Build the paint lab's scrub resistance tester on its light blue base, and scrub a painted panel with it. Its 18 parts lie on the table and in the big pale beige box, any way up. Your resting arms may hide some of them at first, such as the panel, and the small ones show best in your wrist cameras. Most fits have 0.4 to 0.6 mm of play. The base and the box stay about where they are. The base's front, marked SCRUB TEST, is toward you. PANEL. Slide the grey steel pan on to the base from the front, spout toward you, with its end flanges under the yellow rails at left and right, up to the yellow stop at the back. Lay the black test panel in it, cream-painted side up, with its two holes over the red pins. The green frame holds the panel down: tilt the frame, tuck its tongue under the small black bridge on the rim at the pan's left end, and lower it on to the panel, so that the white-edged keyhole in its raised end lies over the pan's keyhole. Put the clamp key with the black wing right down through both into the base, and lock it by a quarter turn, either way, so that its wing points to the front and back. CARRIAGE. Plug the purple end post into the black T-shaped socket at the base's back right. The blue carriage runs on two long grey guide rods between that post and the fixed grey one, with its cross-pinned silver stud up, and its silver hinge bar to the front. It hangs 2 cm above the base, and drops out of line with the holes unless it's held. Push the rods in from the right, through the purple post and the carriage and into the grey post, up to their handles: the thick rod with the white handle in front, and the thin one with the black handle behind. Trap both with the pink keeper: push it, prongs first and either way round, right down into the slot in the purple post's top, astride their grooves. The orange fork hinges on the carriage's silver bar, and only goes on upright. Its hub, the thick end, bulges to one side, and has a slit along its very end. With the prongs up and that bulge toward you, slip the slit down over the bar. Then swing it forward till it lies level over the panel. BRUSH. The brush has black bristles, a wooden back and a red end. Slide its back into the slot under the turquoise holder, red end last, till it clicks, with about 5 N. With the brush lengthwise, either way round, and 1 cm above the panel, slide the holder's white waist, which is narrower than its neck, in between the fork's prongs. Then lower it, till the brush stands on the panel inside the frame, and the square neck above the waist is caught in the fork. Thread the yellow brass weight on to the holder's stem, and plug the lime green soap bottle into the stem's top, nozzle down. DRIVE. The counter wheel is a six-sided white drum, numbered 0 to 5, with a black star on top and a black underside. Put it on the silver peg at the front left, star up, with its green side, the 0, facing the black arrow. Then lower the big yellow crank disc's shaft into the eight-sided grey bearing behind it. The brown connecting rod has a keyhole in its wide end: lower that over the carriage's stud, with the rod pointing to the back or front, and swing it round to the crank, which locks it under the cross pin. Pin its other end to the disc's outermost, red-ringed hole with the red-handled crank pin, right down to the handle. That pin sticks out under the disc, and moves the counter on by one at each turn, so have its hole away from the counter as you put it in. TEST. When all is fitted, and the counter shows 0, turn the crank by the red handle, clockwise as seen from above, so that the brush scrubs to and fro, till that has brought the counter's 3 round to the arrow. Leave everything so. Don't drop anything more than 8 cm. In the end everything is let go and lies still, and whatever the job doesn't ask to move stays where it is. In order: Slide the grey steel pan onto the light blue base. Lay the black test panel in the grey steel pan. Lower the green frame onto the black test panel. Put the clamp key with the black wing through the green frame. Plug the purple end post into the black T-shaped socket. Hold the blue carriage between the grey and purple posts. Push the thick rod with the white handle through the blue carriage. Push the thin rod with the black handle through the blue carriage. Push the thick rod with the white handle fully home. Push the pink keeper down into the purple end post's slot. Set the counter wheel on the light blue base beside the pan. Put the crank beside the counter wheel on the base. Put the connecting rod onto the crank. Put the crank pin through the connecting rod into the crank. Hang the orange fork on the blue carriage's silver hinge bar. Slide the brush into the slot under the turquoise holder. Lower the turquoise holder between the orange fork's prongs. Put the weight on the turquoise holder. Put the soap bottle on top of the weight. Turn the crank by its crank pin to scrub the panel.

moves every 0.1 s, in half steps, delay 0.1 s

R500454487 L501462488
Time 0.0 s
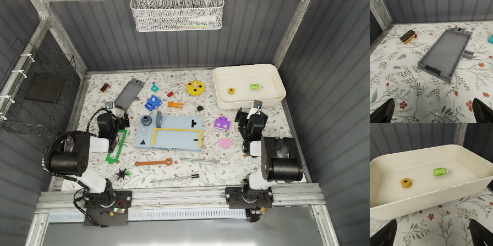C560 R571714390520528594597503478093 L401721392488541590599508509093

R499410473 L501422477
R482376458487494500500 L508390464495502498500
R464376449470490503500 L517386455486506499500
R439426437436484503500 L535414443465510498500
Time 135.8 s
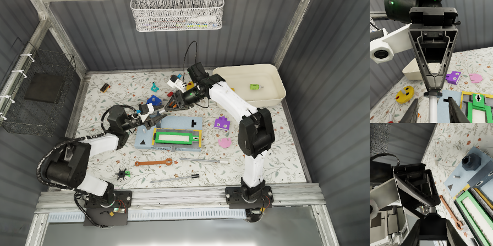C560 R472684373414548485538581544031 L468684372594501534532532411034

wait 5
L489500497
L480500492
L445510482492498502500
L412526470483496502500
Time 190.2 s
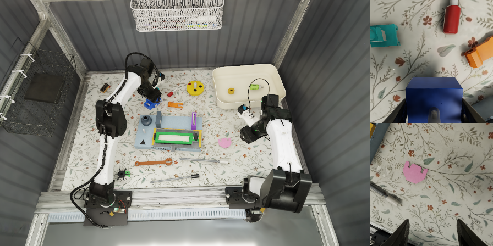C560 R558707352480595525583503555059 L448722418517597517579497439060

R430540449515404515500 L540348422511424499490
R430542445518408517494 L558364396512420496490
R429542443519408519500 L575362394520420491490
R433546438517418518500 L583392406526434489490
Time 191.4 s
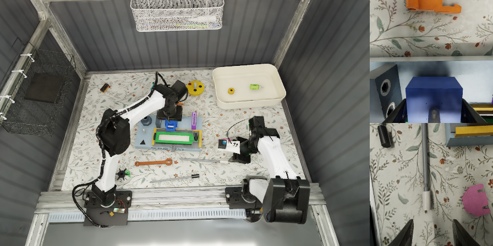C560 R539723335453588509512497599050 L472720384502598519599500490060

R487504480495496507500 L494428514522496495490
R487504480495496507500 L493428513520496496490
R489504479493496508500 L492428511520496496490
R491502482494496506500 L492428511519498497490
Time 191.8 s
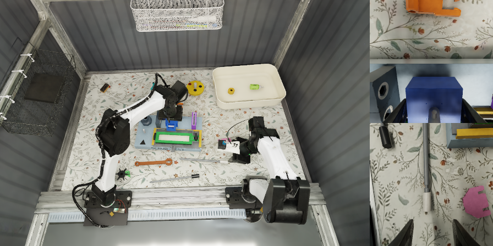C560 R539723335452587508511497599050 L473721384502598520600500491060

R492500486495498503500 L492428511519498497490
R496502488 L493434508516498496490
R498502492 L495448507512498498490
R500500496 L496470505508498498490
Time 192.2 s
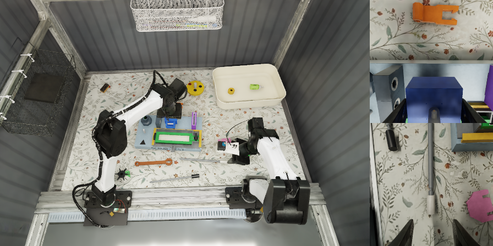C560 R538723333450586506509498600050 L472714385503596526600499492060

L499490503
hold
hold
hold
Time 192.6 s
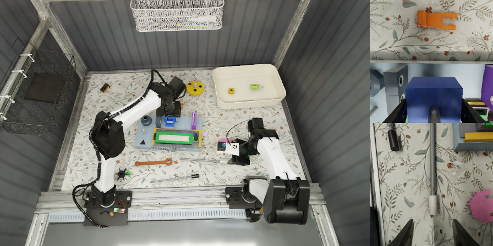C560 R537723333450586505509499600050 L471712386503596528600499492060

hold
R496518502
R492534502501500502500
R488548504
R490546512
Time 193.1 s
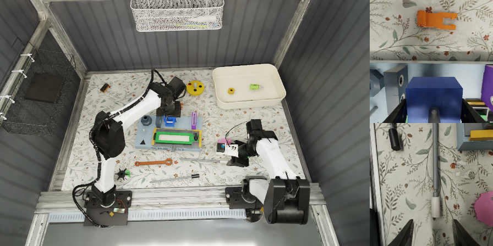C560 R537726331450586504509501600050 L471712386503596528600499492060

R492538518505500502500
R492528520508500502500
R492522518508500502500
R491520516505500502500
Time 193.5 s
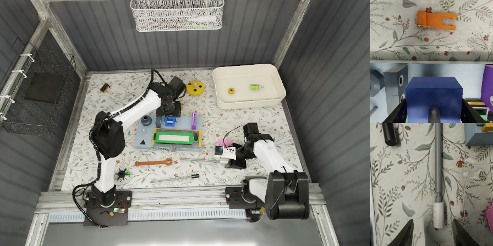C560 R535732331449586503508501600050 L471712386503596529600499492060

R490520515
R491520514
R492514511
R497512511
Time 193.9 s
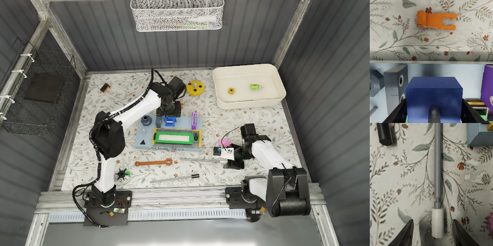C560 R534735332449586503508501600050 L471711386503596529600499492060

R498512510
R500510509
R499508507
R499504507
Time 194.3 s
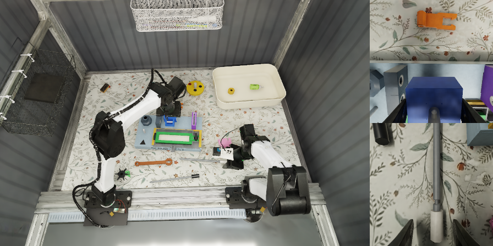C560 R534736332449586504508500600050 L471711386503596529600499492060

R499504507
R500504504
R500504504
R500504504
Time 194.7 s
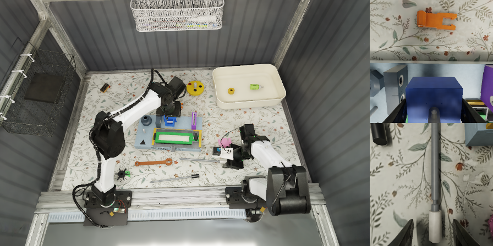C560 R534736333449586504508500600050 L471712386503596529600499492060

R499504503
hold
hold
hold
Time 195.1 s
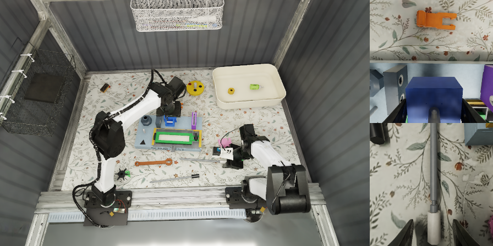C560 R534736333449586505508499600050 L471712386503596528600499492060

R500502500
R500506500
R500508500
R500510500
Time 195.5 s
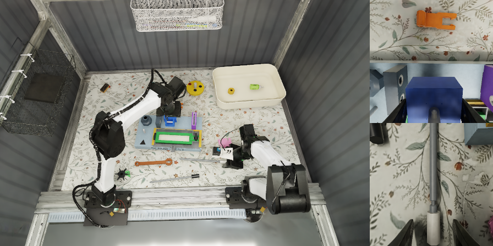C560 R534737333449586505509500600050 L471712386503596528600499492060

R500508500
R501508502
R501508502
R501508502
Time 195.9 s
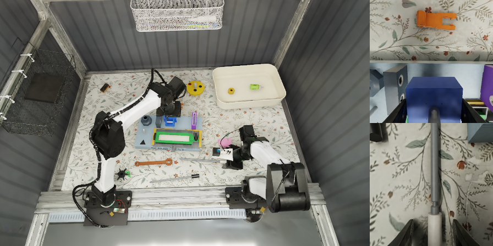C560 R533738333449586504509500600050 L471712386503596528600499492060

R500500500
R500500500500500500500
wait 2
R502500499500500500492
R502500499500500500492
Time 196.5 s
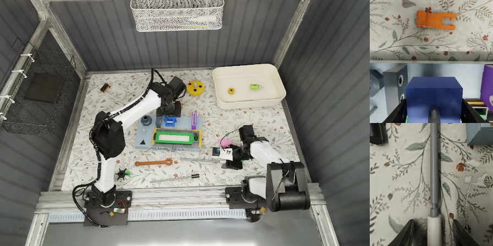C560 R533738333448585504508500600046 L471712386503596528600499492060

R502500499500500500460
R502500499500500500460
R502500499500500500476
R500500500500500500485
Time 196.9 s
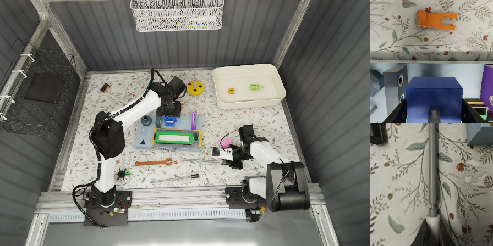C560 R533738333448585504508500600015 L471712386503596528600499492060

R499500498500500500485
R500500500500500500485
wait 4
R502488499
R504474498
R507454501
R511434508
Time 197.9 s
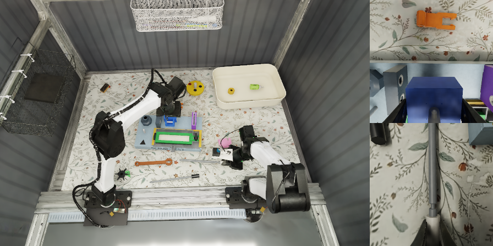C560 R533737332448585504509501600015 L471712386503596528600499492060

R511428512
R510434506497496499490
R507446496494494501490
R506452494493496499490
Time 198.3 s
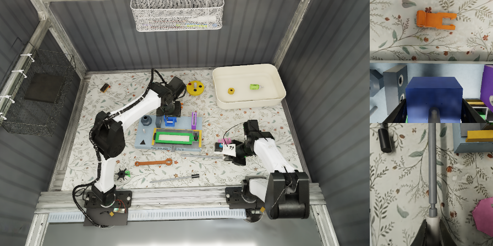C560 R535728334448585505509499600015 L471712386503596528600499492060

R504454482489492501490
R504454473487488500490
R517430507496486500490
R528406544507486501490
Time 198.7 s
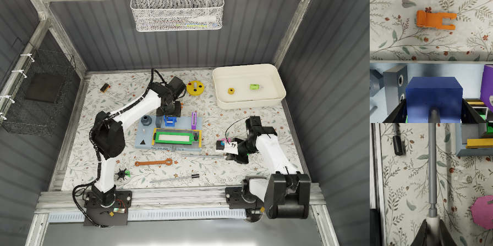C560 R536721332448585499505504600015 L471712386503596528600499492060

R549410587510490502490
R564428604505494502490
R577456620503496501490
R582468633508494498490
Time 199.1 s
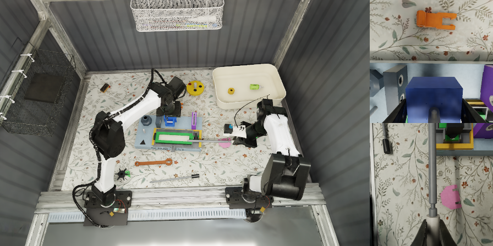C560 R544709348448585503506500600015 L471712386503596528600499492060

R585498643514494497490
R586526644518496495490
R562570596505500497490
R542596557497502499490
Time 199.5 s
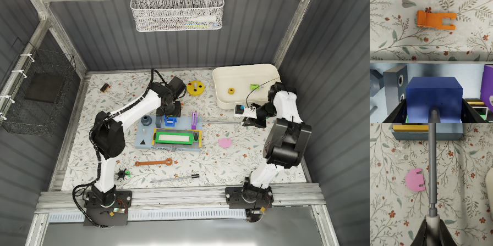C560 R559713372448585507507496600015 L471712386503596528600499492060

R507578521496500500490
R488556507496496500490
R481526503
R485512506
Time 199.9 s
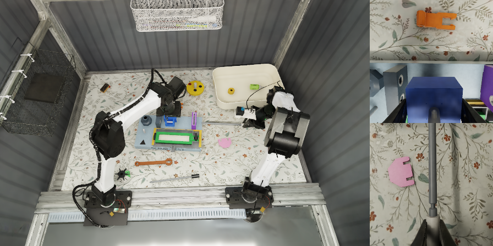C560 R560722374447585505507499600015 L471712386503596528600499492060

R490508503
R495504503
R496502502
R497502499
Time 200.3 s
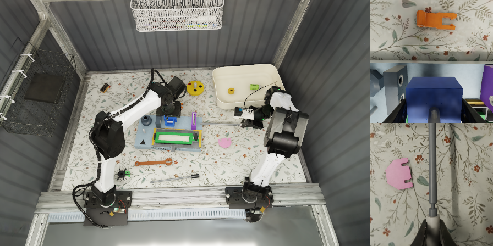C560 R558723374447585505506498600015 L471712386503596528600499492060

R497502499
hold
hold
hold
hold
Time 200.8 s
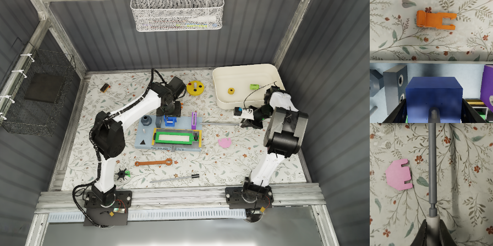C560 R558723374447585505506499600015 L471712386503596528600499492060

hold
hold
L500508500500502500509
L501516497
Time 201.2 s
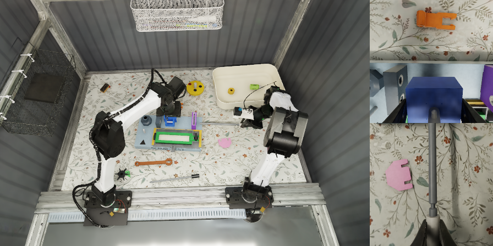C560 R558723374447585505507499600015 L471712386503596528600499492060

L501516497
L500522496
L500524496
L499526494
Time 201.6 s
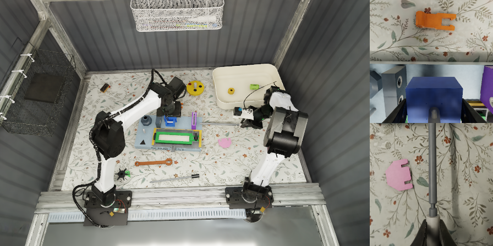C560 R558724374447585504507499600015 L472712386504596529600498492060

L499526494
L499528494
L500526496
L500520496
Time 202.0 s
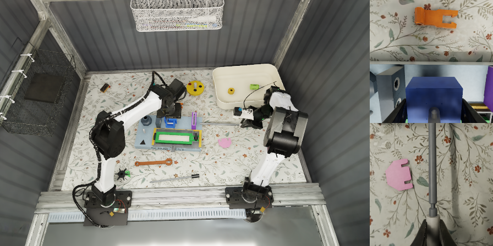C560 R558724374447585504507499600015 L472715385504596528600499492060

L500514496
L500514496
L497514495
L497514495
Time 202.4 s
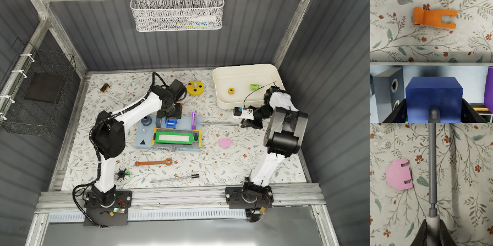C560 R558724374447585504507499600015 L472716386504596529600498492060

L497510495
L499504498
hold
hold
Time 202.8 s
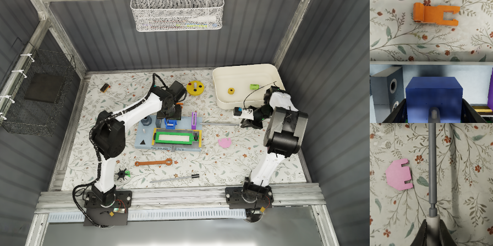C560 R558724374447585504507499600015 L472717385503596528600499492060

hold
hold
L499500498
L501502497
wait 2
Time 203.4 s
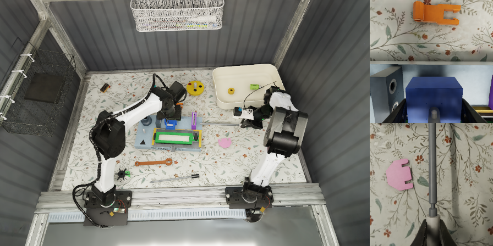C560 R558724374447585504507499600015 L472718385503596528600499492060

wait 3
R496498500498500501490
R491498500
R487498500
R484498504
R484498504
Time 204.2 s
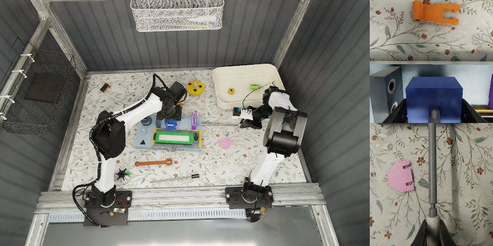C560 R557724374447585503505500600015 L472718385503596528600499492060

R488498504
R495498503
R497498504
R500498504
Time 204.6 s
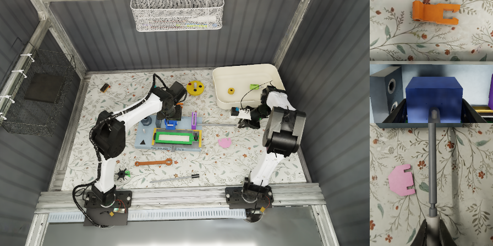C560 R555724374447585501505502600015 L472718385503596528600499492060

R500498504
R500498504
R500498504
hold
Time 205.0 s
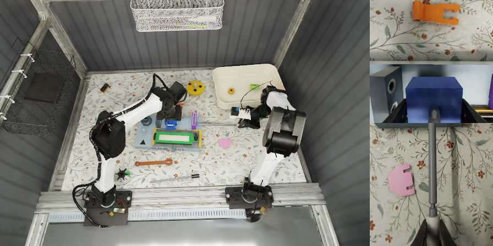C560 R555724374447585502506502600015 L472718385503596528600499492060

hold
hold
R499496498
R499496498
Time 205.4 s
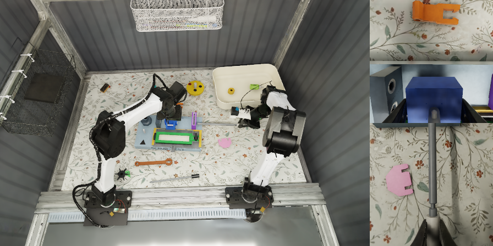C560 R555724374447585503506501600015 L472718385503596528600499492060

R499496498
R498494501
R498496501
hold
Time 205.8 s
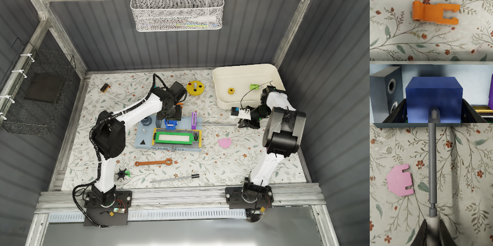C560 R555724374447585503506501600015 L472718385503596528600499492060

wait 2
R498498501499500503490
R496496502
R496496502
hold
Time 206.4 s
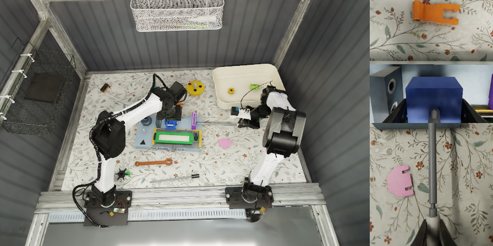C560 R555724374446584503507500600015 L472718385503596528600499492060

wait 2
R494498501
R488498502
R488498502
R486498503
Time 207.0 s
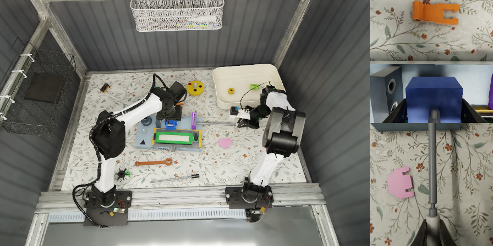C560 R553723374446584502506501600015 L472718385503596528600499492060

R487498505
R490498503
R487498505
R484498504
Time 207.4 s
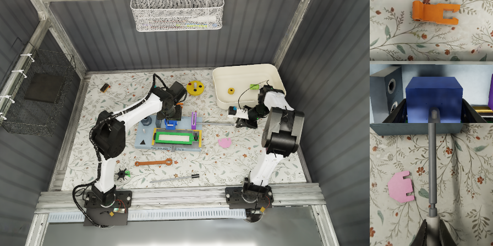C560 R552723374446584502507502600015 L472718385503596528600499492060

R487498505
R492498502
hold
hold
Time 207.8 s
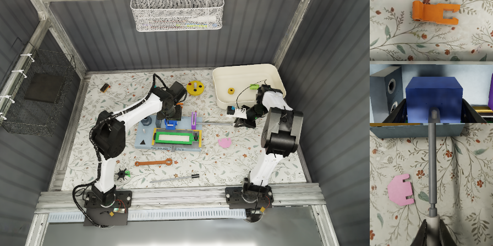C560 R550723375446584502507502600015 L472718385503596528600499492060

hold
R492500502503500501507
R487500500
R483502502
R482502500
R480500501
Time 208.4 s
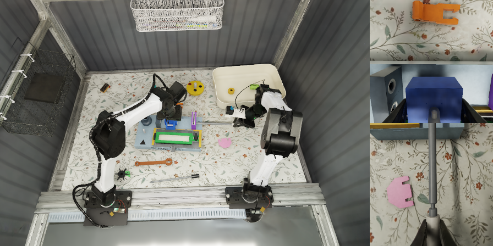C560 R549723375447584502506501600016 L472718385503596528600499492060

R482500500
R482500500
R480502501
R482502500
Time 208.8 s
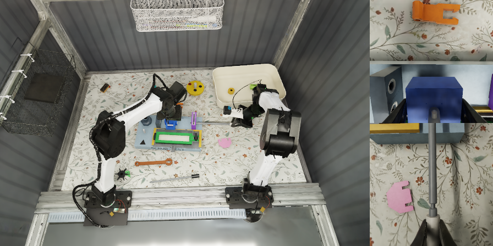C560 R546723375447585502506501600016 L472718385503596528600499492060

R480500501
R480500501
R483500502
R481500503
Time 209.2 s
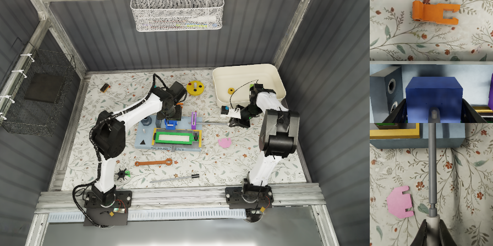C560 R543723375447585502506501600016 L472718385503596528600499492060

R480500501
R482500500
R481500503
R481500503
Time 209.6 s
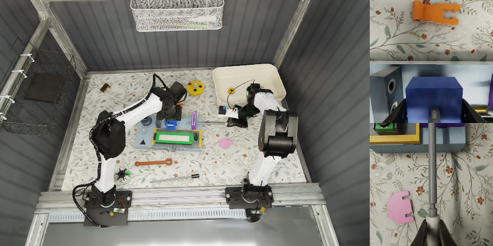C560 R541723375447585502507502600016 L472718385503596528600499492060

R481500503
R481500503
R481500503
R481500503
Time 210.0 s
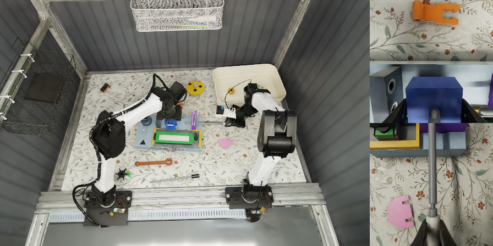C560 R538723375447585502507502600016 L472718385503596528600499492060

R481500503
R481500503
R481500503
R481500503
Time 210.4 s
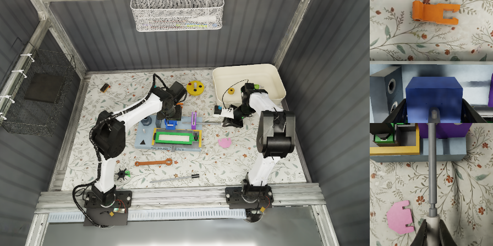C560 R536723376447585502507502600016 L472718385503596528600499492060

R481500503
R481500503
R481500503
R480500504
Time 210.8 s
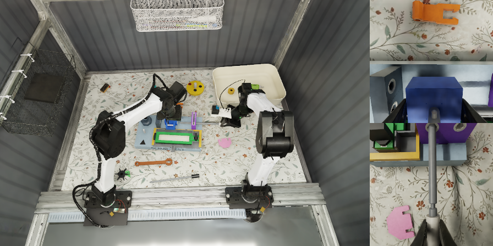C560 R533723376447585502507502600016 L472718385503596528600499492060

R482500505
R482500505
R481500503
R481500503
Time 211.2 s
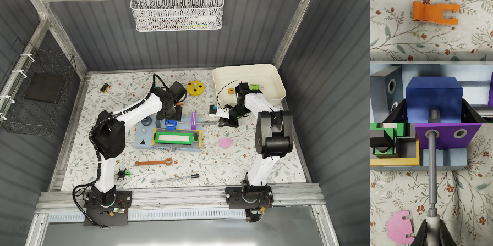C560 R531723376447585502507502600016 L472718385503596528600499492060

R480500504
R480500504
R482500505
R480500504
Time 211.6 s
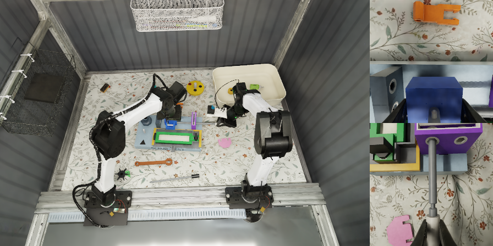C560 R528723376447585502507502600016 L471718385502596529600500492060

R476500506
R476500506
R476500506
R479502507
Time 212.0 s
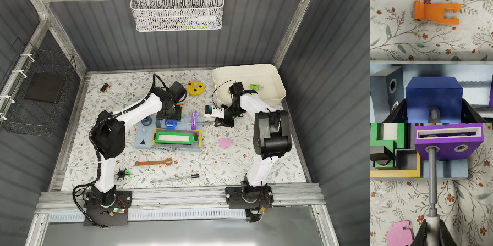C560 R526723376447585502507502600016 L472718385503596528600499492060

R480502506
R479502507
R479502507
R479502507
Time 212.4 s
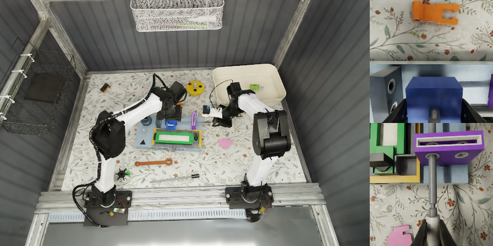C560 R523723376447585502507502600016 L472718385504596528600499492060

R479502507
R479502507
R479500507
R477502508
